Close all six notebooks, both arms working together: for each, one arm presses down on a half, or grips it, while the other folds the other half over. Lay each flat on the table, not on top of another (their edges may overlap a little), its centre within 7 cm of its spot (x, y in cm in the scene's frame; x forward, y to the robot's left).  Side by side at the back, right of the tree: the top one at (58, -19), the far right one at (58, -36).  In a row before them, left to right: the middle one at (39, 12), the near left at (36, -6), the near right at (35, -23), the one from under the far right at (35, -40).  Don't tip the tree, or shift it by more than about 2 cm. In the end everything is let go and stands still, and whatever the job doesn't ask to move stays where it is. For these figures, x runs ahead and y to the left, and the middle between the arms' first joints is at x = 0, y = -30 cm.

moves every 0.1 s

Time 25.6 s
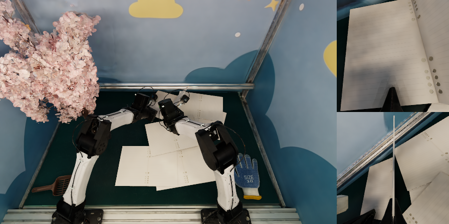C550 R506690418512547587579548463002 L477715427539570559584500445000

R465493498497489492499 L459489493508492497500
R465498497497488492499 L459486498510491496500
R465505497496488491499 L459489499510490496500
R466511496495488490499 L460492498511490496500
R468513497494488490499 L463494497510491496500
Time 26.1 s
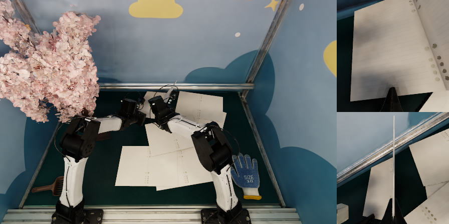C550 R492685418504547588586542473002 L461713421536565567588500453000

R465513496495487489499 L460496497510490496500
R464513496496487489499 L459495498511490496500
R465513496496488490499 L460496497511490497500
R469514496496489491499 L460498497511490497500
R475514497497490492499 L460500497511490497500
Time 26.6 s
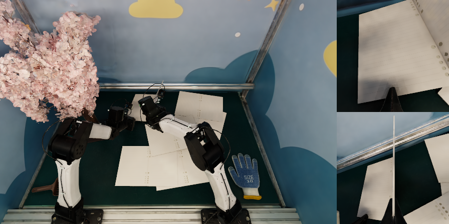C550 R479686417497550587593534484002 L446715416531558575593500463000

R480514498497492493499 L462501497511490497500
R479513499497494486499 L463502498510491497500
R476512501496496480499 L466501499510491497500
R474512500496497474499 L477502502509494498500
R477515498495499470499 L488505504507496499500
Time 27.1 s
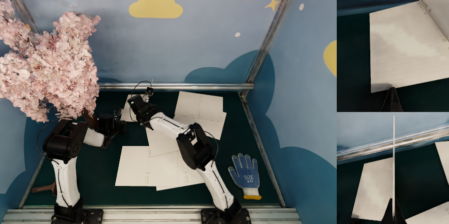C550 R468686418498551586598519491002 L433717413525550583596499471000

R489518497495498471514 L496509504504498499500
R499519497496497472507 L497518500500498500500
R506520496496495474508 L496527496496498501500
R502518498496494475500 L496531494494498501500
R492521501498488479517 L495536491492498502500
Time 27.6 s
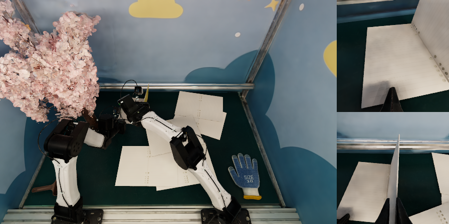C550 R463685418505550586600495497014 L433716414525547585596499472000

R481523503499483482514 L494540488490498502500
R472529503499478486522 L496522493495498502500
R465534505500475490514 L497504500499498501500
R470536504499479493508 L497499501501498500500
R469542505499478494510 L496496500
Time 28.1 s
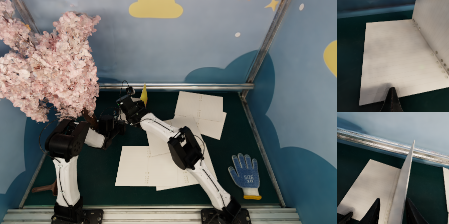C550 R454687420492547588597484518041 L433718414525548584596499472000

R466545506499476496510 L496493497
R464550507500474497506 L493491487
R463554506500472497500 L490494477
R469556505500479497500 L488496469
R475554505499485498500 L487494467
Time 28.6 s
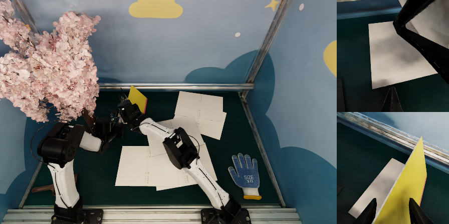C550 R441700422469546583589483543049 L431715406524549584596499473000

R482549504499491498500 L485490465
R487545502499495498500 L487486464
R492533501499497498500 L490490476
R491519495 L490493475
R489509490 L490496471
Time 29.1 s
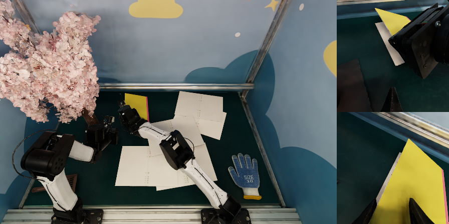C550 R438711423467548581587482546049 L427710393523548585597499474000

R490507490 L491499474
R487505483 L494499482
R487503477 L496501489
R492504482 L496505491
R495497481 L497505495
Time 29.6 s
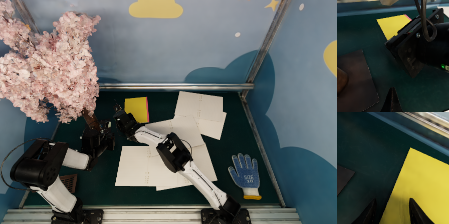C550 R433714415466550580585480549049 L425708385523547585597498474000

R497484485 L498503499
R498477488501501503500 L498503500
R498471491502501504500 L498504499
R499473492502501504500 L498504500
R501478493501501503500 L499504499
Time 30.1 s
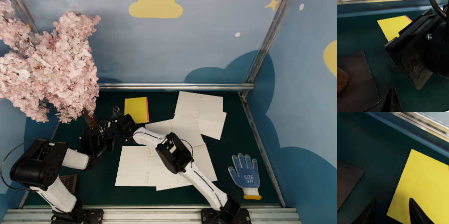C550 R432710411466549580585480549049 L425708386523547585597499474000

R501483494 L499505499
R501485494 L500505499
R502486493 L499505499
R502486493 L500505499
R502488494 L500504499
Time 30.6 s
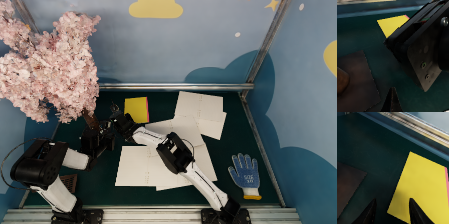C550 R432706410466548581585481548049 L424708385523547585597500474000

R502490495 L500503499
R502494496
R502495496
R502496496
R502496496
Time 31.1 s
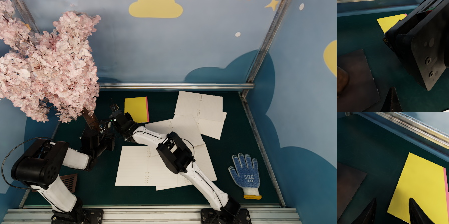C550 R432705410466548581586481548049 L424709385523547585597500474000

R502496496
R501495498
R500497499
hold
R501502500
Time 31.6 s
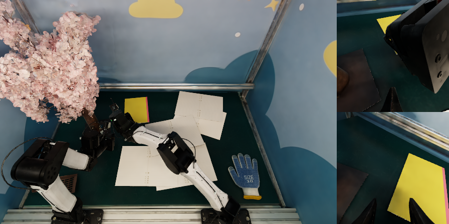C550 R432704409465548581586482548049 L424709385523547585597500474000

R500502500
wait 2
R512501498497499498500 L500498500498498500514
R524501497495497496500 L501497500495497499508
R537500496492496495488 L503495499493494498512
R542494498491494495488 L504489501493492497505
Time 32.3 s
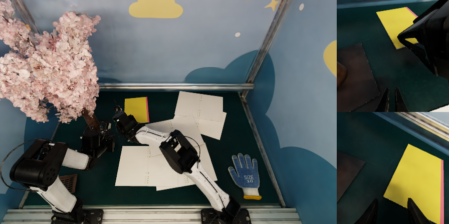C550 R440705406467555577584481550041 L425711384522552582597498475012

R544493501490494495492 L506485503494491497505
R544497499490492494491 L507487503493490497510
R542504494489491493492 L508491501492489497510
R541510490487490492495 L509492500492488497506
R541511489487490491491 L510492500492488497511
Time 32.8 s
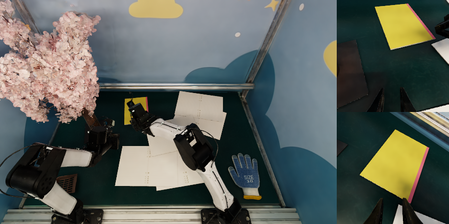C550 R458702406468566568581482556027 L430709384518559578598493483026

R542511489487490491491 L512491501492487497510
R543510489487490491495 L513491501492487497505
R543510489487490492491 L517491501492487497510
R544511488486489492492 L518494500492487497510
R544512487486489492495 L519497499492486498506
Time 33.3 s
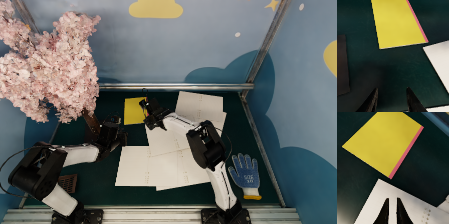C550 R476703404471577556576483563013 L440707384514565574599488492043

R545513486486489491494 L519502498491486498506
R544514485485489491494 L519505497490486499506
R544514484485489492500 L519504497491487499500
R544514483485489492496 L520503498492487500500
R545514483485489492500 L520503498492488500500
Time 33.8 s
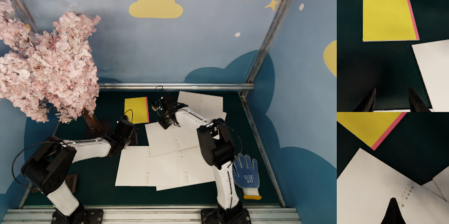C550 R495705402476587543570485570000 L451708383509572568599485503048

R544513482485489492500 L520503498493488500500
R544514482484489493500 L519503498493489500500
R544513482484489493500 L519503497494489501500
R542510484485489494500 L520503497494489501500
R540509486486489494500 L520503497494489501500
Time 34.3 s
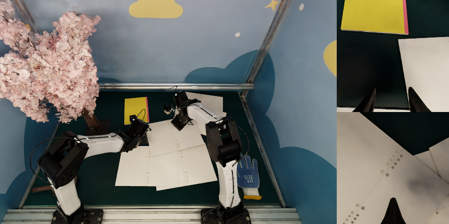C550 R514708399483595527564490577000 L463710383507578563598483511048

R535510487487490495500 L517502498495490501500
R531512487487491496500 L512502498495491502500
R525515486487491497500 L508501497496492503500
R518515488488492498500 L504500498497493503500
R515518488488493498500 L503500498498494503500
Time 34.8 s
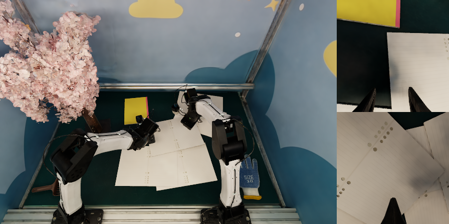C550 R525707397487597519558492581000 L470712382505581559597482517048

R512519489489494499500 L502499499499494503500
R511520489489495499500 L502499499499495503500
R511519490490496499500 L502498499499495503500
R510518492490496500500 L501497500499495503500
R510518492490496500500 L501497501500495503500
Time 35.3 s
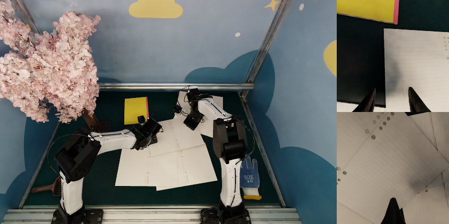C550 R529708396489598515556494583000 L473713382504582557596482520048

R510518493490496499500 L501498500500496503500
R507518492491497500500 L499498500500496504500
R504517492492497500500 L498497500500497504500
R503517492492497500500 L497496501501497504500
R503516492492498501500 L496496500501497503500
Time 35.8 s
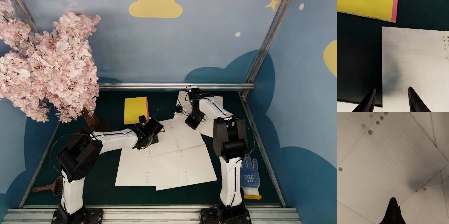C550 R531708396490599513555494584000 L474713382503582557596482521048

R503517492492498501500 L496496500501497503500
R502516493493498501500 L496496500501497503500
R501514494494498501500 L497496501501497503500
R499508495496499501500 L498497501
R498502498 L498499500
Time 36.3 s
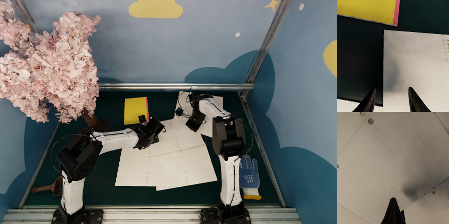C550 R532713394490599507553500585000 L473712382500582558596484523048

R498498500 L498502499
L499502499
hold
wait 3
R501508499 L504509497
R501516497500499500500 L508518493500500499500
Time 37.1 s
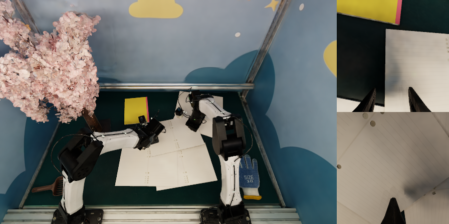C550 R531713394489599507553500585000 L474713382499582557596485524048

R501519497 L507521493
R501520497 L503521495
R501517500 L497520496499500500500
R501516500 L495519496498500500500
R501518498 L494517495
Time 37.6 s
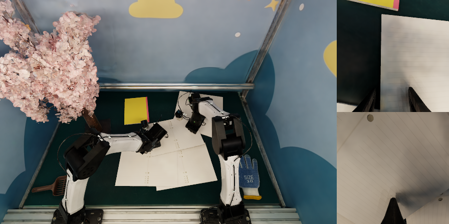C550 R531717394489599507553500585000 L476719380499582557596485523048

R501520497 L494516494497500501500
R501521498 L494516493496500501500
R501522498 L494516492495500501500
R501521498 L499516493495501500500
R501525498 L505515494496501499500
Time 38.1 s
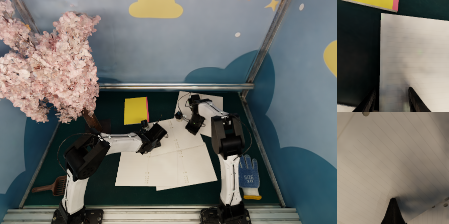C550 R531720394489599507553500585000 L476719380499582558596484523048

R501525498 L510514495496501499500
R501524498 L512514497496501498500
R501524498 L511514496495502498500
R501524498 L510513494495502497500
R501524498 L512512495496503495500
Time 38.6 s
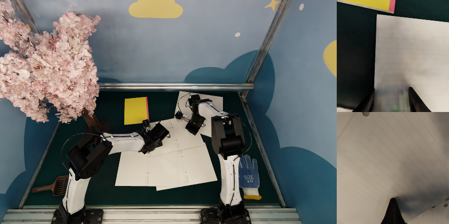C550 R531720394488599507553500585000 L477719381498581559596485524048

R501524498 L514510496496503494500
R501524498 L517508497497503493500
R501524498 L518507498498503492500
R501524498 L518507498498503492500
R501524498 L518507498498503492500
R501524498 L518507498498503492500
R501524498 L518507498498503492500
R501524498 L518507498498503492500
R501524498 L518507498498504492500
R501524498 L518507498498504492500
R501524498 L518507498498504492500
R501524498 L517503497499504486500
R501524498 L516498496500504479500
R501524498 L516496496502504472500
R501524498 L517495494502506468500
R501524498 L520492495502507467500
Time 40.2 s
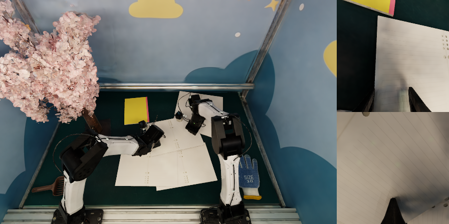C550 R531720394488599507553500585000 L477718381511576564592468523048

R501524498 L520489496502507468500
R501524498 L522484498504507469500
R501524498 L524477500506508469500
R501524498 L524474500505508472500
R501524498 L522470500505508475500
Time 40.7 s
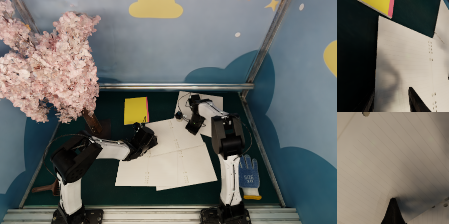C550 R531720394488599507553500585000 L477716381528569567582447521049

R501524498 L523464500504508478500
R501524498 L523458500505508481500
R501524498 L524451500505507483500
R501524498 L526444501506507483500
R501524498 L529446498506504487493
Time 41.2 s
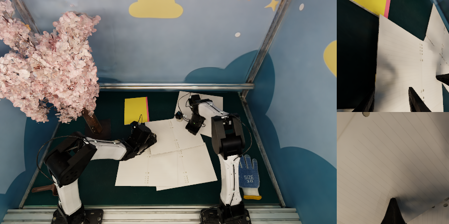C550 R531720394488599507553500585000 L477711381533567567577440522047

R501524498 L533450496507501491493
R501520497 L535454495507499497489
R501515497 L529460494507496502493
R501511497 L520466496506493508489
R501507497 L515471497506491512492
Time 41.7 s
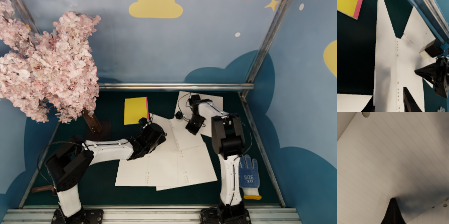C550 R532720394488599507553500585000 L491698379532562572577439518031

R501503497 L515476497505491514489
R501500497 L513485497504492514493
R501499498 L507493497502493514500
R500493498 L495501497501495510490
R500489498 L487505497500497506490
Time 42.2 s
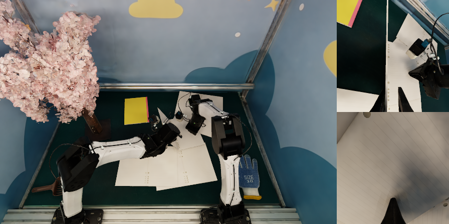C550 R532719394488599506553501585000 L498692377519561577584449520016

R500488499 L485506498500498503494
R500486500 L488504498500499502487
R500485500 L492498499501499500487
R500485500 L496493500
R500484499 L496493500
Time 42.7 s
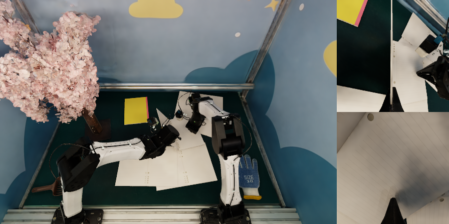C550 R532717394489599505553502585000 L496694377516563576585452521002

R500483500 L495492500
R500484500 L495492500
R500485501 L496492500
R500488500 L496492500
R500488501 L496492500
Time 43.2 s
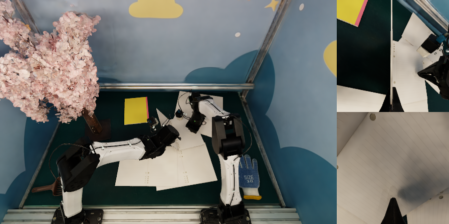C550 R532716393489599504553502585000 L496694376516563576585452521002

R499488501 L496493500
R499488501 L498493500
R500488502 L499493501
R500490502 L500494502
R500494501 L501496502
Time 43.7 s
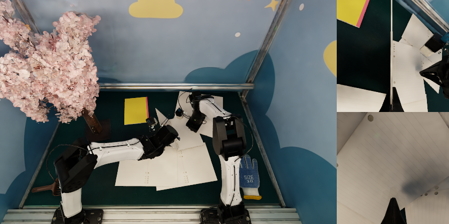C550 R532713394488599506553501585000 L495693376516562577585451521002

L501497502
L501497502
R501502500 L501498502
R501502500 L501498502
R501502500 L501497501
R501502500 L501498501
L501498501
R500502500 L501498501
L501498501
L501498501
L501498501
L501498501
L501498501
L501498501
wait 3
R491499496501500503500 L491491498496502500499
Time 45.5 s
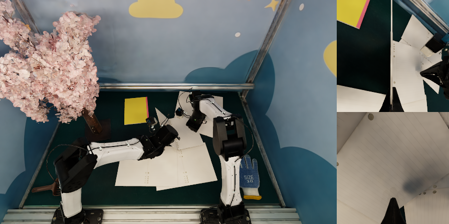C550 R532712394489599507553500585000 L495693376516562577585451521002

R483497492503499506500 L481483495493504501499
R474495488505498510500 L469484489492506503499
R465490485507498514500 L462492482492509505499
R460485488509498516500 L459508474491511508499
R468485496509500514500 L471522476490510509499
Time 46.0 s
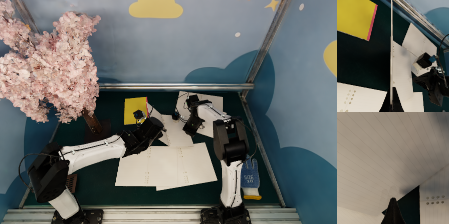C550 R524713387480598509549502587000 L482681375519562576585451519002

R468488497508500514500 L472525476491511510499
R467491495508500515500 L471522475492512509499
R464493489508499516500 L463520471493513509499
R469491493507499514500 L474514477494510507499
R467489496508499514500 L476513478494511507499
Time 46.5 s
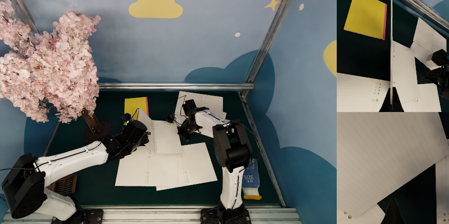C550 R515712383468594515547502588000 L468682369520565573590458513002

R466489497509500516500 L474517476494512507499
R463492491509499517500 L464521471493513509499
R469491493508499514500 L473520475493511508499
R467490496509499515500 L476519475495511507499
R465491496510499516500 L476523474495512508499
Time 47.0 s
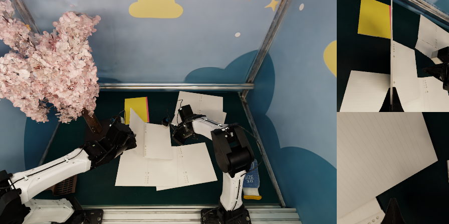C550 R505713379456588520545502589000 L456681363522566572593463506002

R461493492510499518500 L467528469496512509499
R468491495508499515500 L478523476496511507499
R464490496509499517500 L484524478497511506499
R460491496511499520500 L487527478498511505499
R462493493510499519500 L488528479498509505499
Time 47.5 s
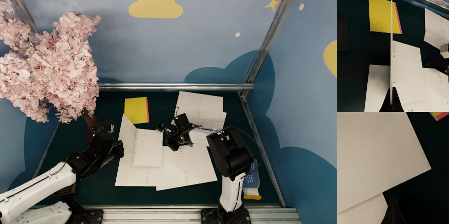C550 R494717374444579525543502590000 L444685355523566572595469498002

R462492493510498518500 L503521484498507511499
R464490498511499518500 L519514491498506518499
R473494501509499515500 L527514494498504524499
R482501501505500511500 L525512496499502527499
R491508502502500507500 L519510498500498528499
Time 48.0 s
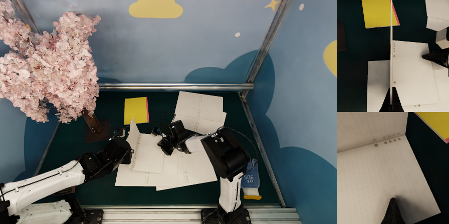C550 R485717372434569530541499591000 L453688352514569571599491490002

R496514499499501504500 L515510498501497529499
R500516494497501501500 L514512497501496530499
R503519491495501500500 L513512496501496531499
R504518490495501499500 L513512496502496531499
R503517490495501499500 L513513496502496531499
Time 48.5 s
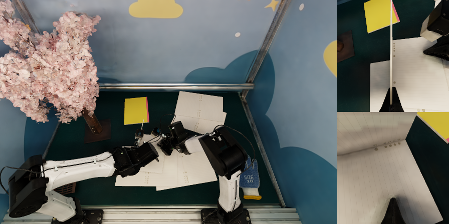C550 R485718373433568531542499591000 L463690352490569572596525489002

R500503494498500501500 L511515495503496532499
R496490498501500504500 L510515495504497532499
R499485498501500504500 L491513495503497525499
R501481498500500503500 L472510495501498518499
R509479497500500503500 L454505494499498513499
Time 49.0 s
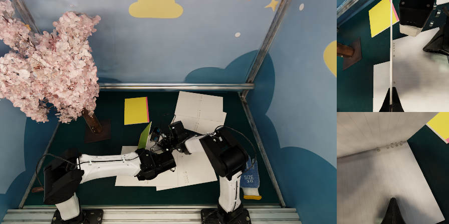C550 R485717372433568531542500591000 L468693352475562574588547491002

R515478496500499503500 L443502494497499513499
R517481497501499503500 L446500494496500512499
R520486495500499503500 L450499494496502512499
R521490492500498502500 L451501493495504512499
R518491491500497502500 L454505492494504512499
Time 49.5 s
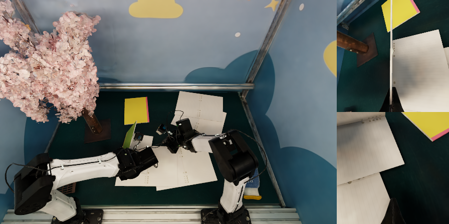C550 R493712373434568532544500590000 L450689351471561574586551491002

R511492493501497502500 L453505492493504512499
R503493493501497503500 L454506492492504512499
R499495493501497503500 L458509491492504512499
R499496494500497503500 L457510490491504512499
R498495496501498503500 L457512489490505511499
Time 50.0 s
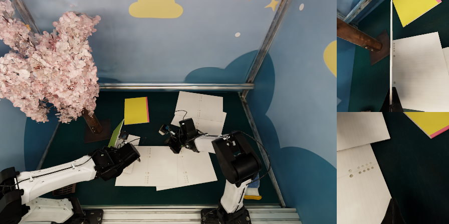C550 R495711372433568531542501591000 L433686351469560573583555490002

R498494496501498503500 L459513489490505510499
R499495497 L459513489490506510499
R499495500 L460514490489506510499
R499496502 L465515490489506510499
R499498502 L464516490489507510499
